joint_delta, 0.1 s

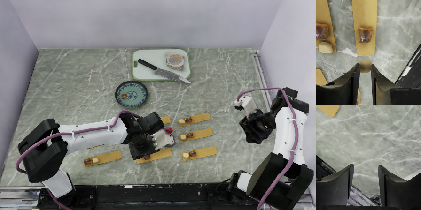R joints -27 71 57 -71 -22 -74, 190 -368 129, 25 29 -92, 74 -67 -1, 40. L joints -60 94 61 -45 4 16, 146 45 58, 4 -23 -97, -97 -23 1, 19. Camera -179 6 955, 52 -3 -85, -2 -100 3

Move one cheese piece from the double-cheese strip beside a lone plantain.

R500500500500500500499 L497516476542488492498
